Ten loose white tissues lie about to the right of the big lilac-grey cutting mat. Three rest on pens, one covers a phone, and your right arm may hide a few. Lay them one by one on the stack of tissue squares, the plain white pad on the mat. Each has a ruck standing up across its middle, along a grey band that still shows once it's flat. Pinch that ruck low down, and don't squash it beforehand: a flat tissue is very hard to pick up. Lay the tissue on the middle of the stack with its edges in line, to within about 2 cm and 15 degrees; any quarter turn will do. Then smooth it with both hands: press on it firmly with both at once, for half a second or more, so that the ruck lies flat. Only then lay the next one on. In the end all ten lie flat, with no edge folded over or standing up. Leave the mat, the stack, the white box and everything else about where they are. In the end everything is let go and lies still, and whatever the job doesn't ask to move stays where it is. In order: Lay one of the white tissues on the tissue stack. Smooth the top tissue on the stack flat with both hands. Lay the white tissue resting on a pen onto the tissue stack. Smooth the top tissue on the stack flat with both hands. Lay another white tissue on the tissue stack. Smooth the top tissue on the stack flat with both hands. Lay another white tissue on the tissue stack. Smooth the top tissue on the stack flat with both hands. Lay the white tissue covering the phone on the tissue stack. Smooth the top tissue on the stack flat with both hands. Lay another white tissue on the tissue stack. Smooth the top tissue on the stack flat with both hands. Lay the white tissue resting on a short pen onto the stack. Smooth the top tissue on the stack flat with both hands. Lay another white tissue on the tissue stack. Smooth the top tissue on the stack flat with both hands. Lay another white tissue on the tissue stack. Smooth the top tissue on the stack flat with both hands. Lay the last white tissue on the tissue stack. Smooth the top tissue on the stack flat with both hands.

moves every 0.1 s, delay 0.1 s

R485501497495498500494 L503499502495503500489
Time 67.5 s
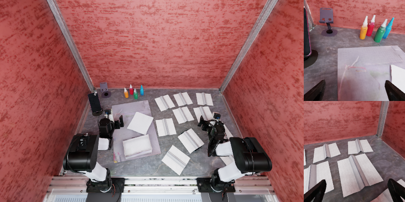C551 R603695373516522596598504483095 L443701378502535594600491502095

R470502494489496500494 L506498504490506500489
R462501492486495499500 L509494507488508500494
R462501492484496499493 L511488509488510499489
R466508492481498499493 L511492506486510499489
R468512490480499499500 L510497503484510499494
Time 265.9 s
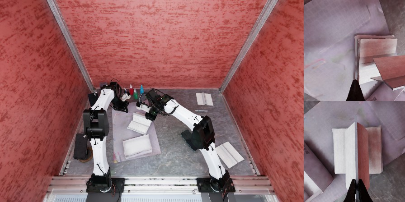C551 R497694370460591513538504592003 L463700387539592504586465464000

R488483508504500507498
R490481508504500507498
R490481508504500507498
R490481508505500507498
R490481508504500507498
R491482508504500507498
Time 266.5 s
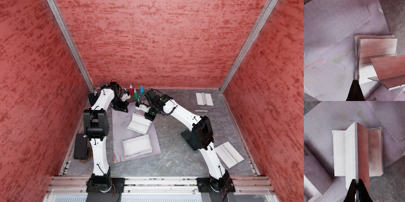C551 R496694371460591513538503592003 L463700387539592504586465464000

R492484506504500506498
R495490504502499504498
R498493501
R499494500
R499496500
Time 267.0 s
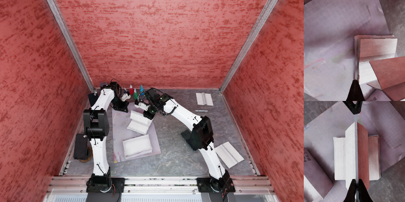C551 R494691372455588516538503592003 L463700387539592504586465464000

R500497500
R500497500
hold
hold
R501512500
R501526500
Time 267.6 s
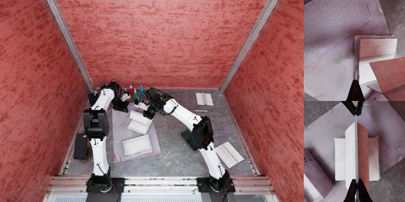C551 R493690372455588516538503593003 L463700387539592504586465464000

R501526499
R502527499
R499520502502500502498
R499522501
R500514500
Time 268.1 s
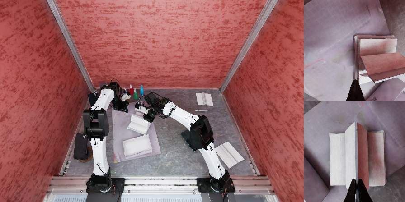C551 R494701372456589515538504592003 L463700387539592504586465464000

R499509501
R499508501
R500511499
R501511499
R502511499
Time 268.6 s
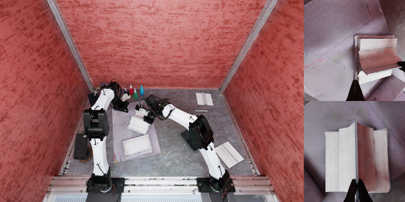C551 R494705373455588516538503593003 L463700387539592504586465464000

R502513498
R502515497
R502513497
R503511498
R503510498
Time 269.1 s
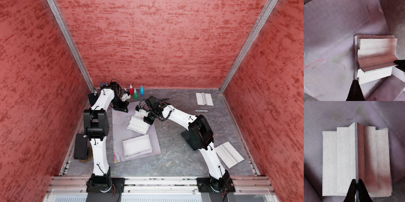C551 R493708373454587517538502593003 L463700387539592504586465464000

R503509497
R503510496
R504510496
R504508497
R502504498
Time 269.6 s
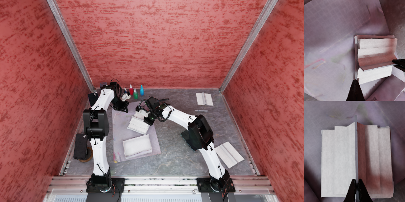C551 R494709372454587516538503593003 L463700387539592504586465464000

hold
hold
hold
hold
hold
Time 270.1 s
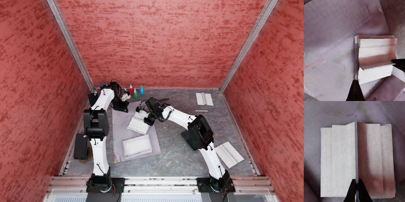C551 R494710372454588516538503593003 L463700387539592504586465464000

hold
hold
R500500500500500500514
R500500500500500500512
R500500500500500500509
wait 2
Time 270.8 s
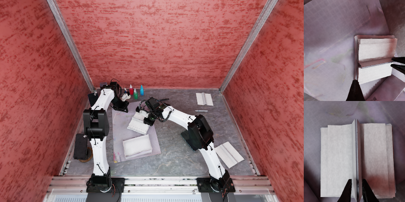C551 R494710372454588516538503593014 L463700387539592504586465464000

hold
R500500500501500500500 L509505496
L518510493
L516508494
R500497502502501500500 L519501497
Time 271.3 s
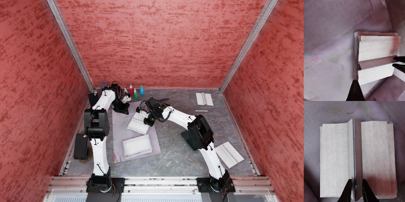C551 R494711372455588516538503593014 L465704384539592500586463466000

R500496502 L517496502506500500500
R500497502 L516497500505499500500
R500496501 L513496502505499500500
R500496501502501499500 L510497503505499500500
R500496500 L507496503505499500500
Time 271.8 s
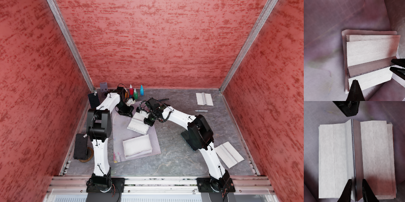C551 R494711372455588517538502592014 L471708382539592499586463465000

R499497500 L506496503505499500500
L507496503504499500500
L508496503504500500500
L508496503504500500500
L506496502504500500500
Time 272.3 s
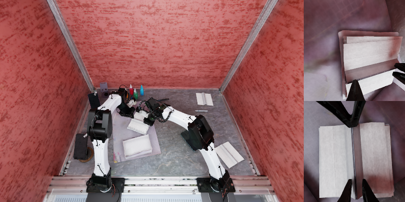C551 R494710372455588518539500592014 L473710381539592500586464465000

L504495502504499500500
L503493503504499500500
L502491504504500500500
L502490504504500500500
L502490504504500500500
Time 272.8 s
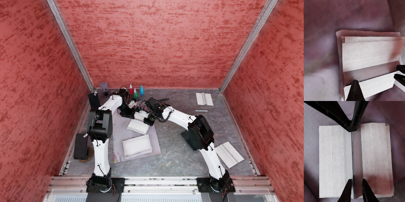C551 R494710372455588518539500592014 L474712381538592500587464466000

L502490504504500500500
L502490503504500500500
L502493502
L501497501
hold
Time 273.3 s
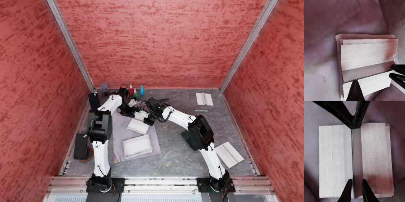C551 R494710372455588518539500592014 L475709382539592504587465464000

L499503499
L499503499
L499502500
hold
hold
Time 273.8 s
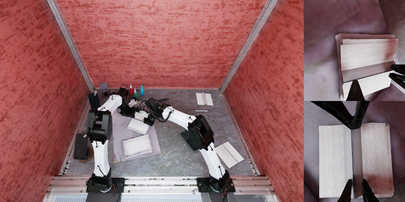C551 R494710372455588518539500592014 L475709382538592504587465464000

R500502500501500500494 L499506498
R500503500501500500494 L498511496
R500507500 L498516496
R501510500 L499516499
R501513500 L499513503
R502514500 L499514502
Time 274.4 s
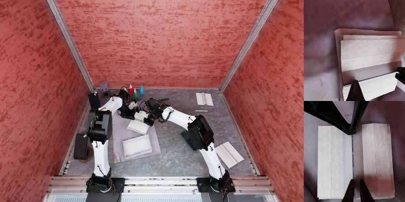C551 R494711372455588519539500592007 L475713380538592503587465465000

R501511501 L499511501
R502513500500500499500 L499510500499501500500
R503515499 L498510499
R504518498499500497500 L498512499
R505520497499500497500 L498514498497501500500
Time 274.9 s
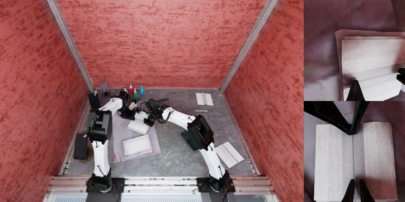C551 R494712372455587519539500592007 L475715380538592504587465464000

R504521498499500496500 L498516497497501500500
R505522497498500496500 L499516497497501501500
R504520498498500497500 L499516496497501501500
R504520498498500497500 L499516496497501501500
R504520498498500497500 L498516497497501501500
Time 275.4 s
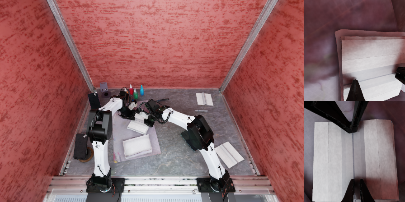C551 R494713372456588519539499592007 L475715380538592504587465464000

R504520498498500497500 L498516497497501500500
R504520498498500497500 L497516497497501500500
R504518497498500497500 L498516497497501501500
R504516497498500497500 L499516496497501501500
R504515497498500497500 L499516496497501501500
R504515497498500497500 L499516496497501501500
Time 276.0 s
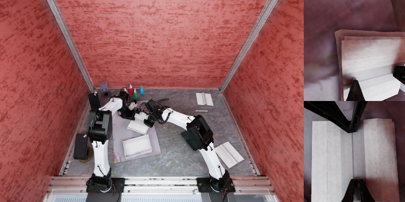C551 R494714372456588520539499592007 L475715380539592504587465464000

R505514497498500497500 L498516497497501501500
R505514496498500497500 L498516497497501501500
R504514496498500497500 L498516496497501501500
R505514496497500497500 L499516496497501501500
R505514496497500497500 L499516496497501501500
R505514496497500497500 L498516496497501501500
R505514496497500497500 L498516496497501501500
R505514496498500497500 L498516496497501501500
R505514496497500497500 L499516496497501501500
R503501498498500499500 L499503498498500500500
R501487500499500500500 L499490499499500500500
R501464500499504500500 L499469500
R502441500499508500500 L498448500
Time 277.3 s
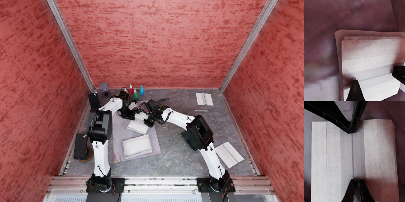C551 R494714373456588520539499592007 L475715380539592504587465464000

R509430503500512501507 L491447506
R514425507501516503507 L484456507
R521428506501517503505 L477469503
R530435512503517504505 L475482503
R538441519505517505505 L476493504497501499500
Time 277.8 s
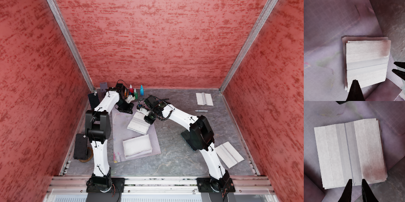C551 R497704373463591521551501586014 L471700385538592506587466464000

R546450524505517505500 L477501505497501499500
R538459519505514505500 L484501503497502499500
R535465517505512505505 L491497502
R534466517505512505505 L498493501
R537462521507513506500 L501492499
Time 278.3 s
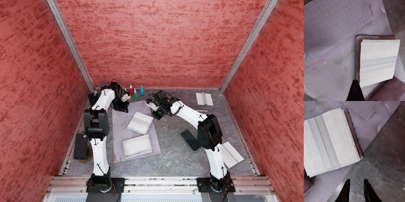C551 R513701379469592526565500576020 L463701387538593505587466464000

R530459522508511507500 L501493499
R531458523509511507505 L500494500
R531459523509511507505 L500494500
R537461524509512506500 L501495500
R530461521509511506500 L501498499
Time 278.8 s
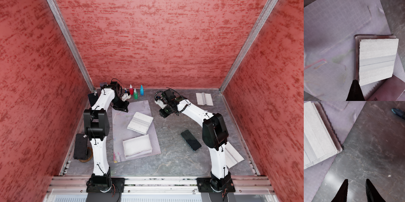C551 R526701384473592530575500567025 L463700387538592504587466463000

R531461522509511506505
R532461522509511505505
R538462524509512505500
R532462521509511505500
R532462520509511505505
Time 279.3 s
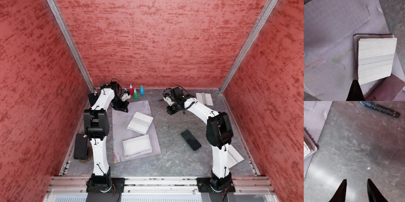C551 R540702391478592533583500556029 L464699387539592503586465464000

R532462521509511505505
R537462523509512505500
R532462521509511504500
R533463521509511504505
R533464522509511504505
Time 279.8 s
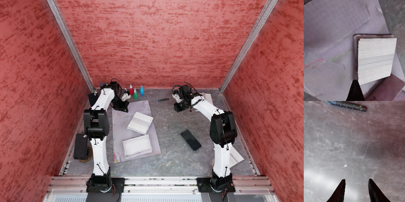C551 R554702397483592536590500543034 L464699387539592503586465463000

R538464525509512504500
R532464523509510503500
R533465525509511503505
R532468526509511503505
R538472527508512502500
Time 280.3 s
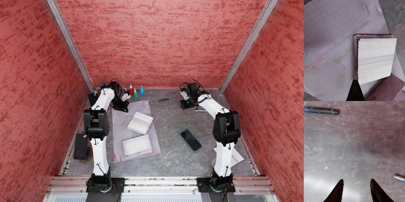C551 R567700402487591540595500532041 L464699387539592503586465463000

R534475523507511502500
R535475523507511502505
R535474523507511502505
R540473526507513501500
R534474521506511501500
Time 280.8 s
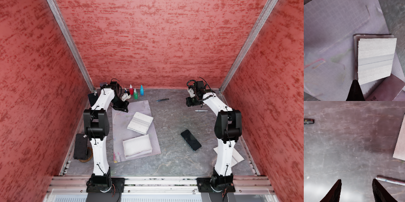C551 R580700409492590543598500519046 L464699387539592503586465463000

R536475520505511501505
R537476519505511501505
R542475522505513501500
R536475517505511500500
R537478517505511500505
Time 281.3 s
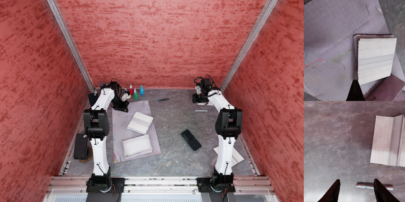C551 R594701416498590544600499506050 L464699387539592503586465463000

R537481517505512500505
R540482520505513501500
R536481516505511500500
R531483512504508500500
R524484510505505500500
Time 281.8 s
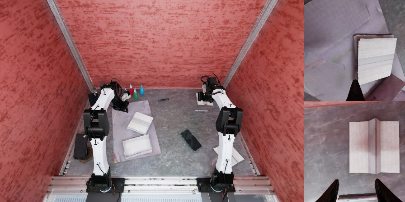C551 R606704422504590544600499493054 L464699387539592503586465463000

R520485512505503500500
R519485511506502500500
R518481512507501500500
R515478512507501500500
R514476514508500500500
